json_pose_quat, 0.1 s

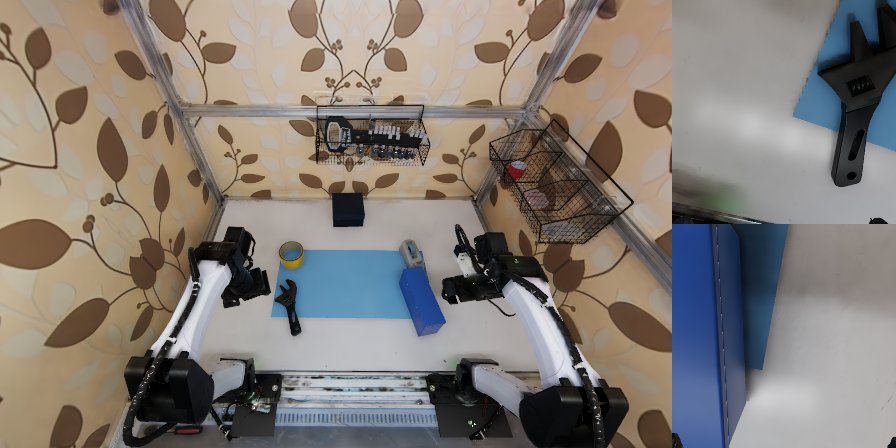R 210 -299 165, 28 5 -96, 16 -99 0, 92. L 199 285 160, 9 -5 -99, 34 -94 8, 75. Camera -145 50 881, 64 0 -76, 0 -100 0
{"right": {"position": [0.210, -0.299, 0.165], "rotation": [0.012, -0.986, -0.078, -0.144], "gripper": 0.092}, "left": {"position": [0.199, 0.285, 0.160], "rotation": [0.031, 0.983, 0.174, 0.042], "gripper": 0.075}}

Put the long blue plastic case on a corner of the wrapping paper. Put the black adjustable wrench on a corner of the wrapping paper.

{"right": {"position": [0.210, -0.297, 0.166], "rotation": [0.017, -0.986, -0.081, -0.147], "gripper": 0.093}, "left": {"position": [0.197, 0.285, 0.167], "rotation": [0.035, 0.983, 0.170, 0.052], "gripper": 0.076}}
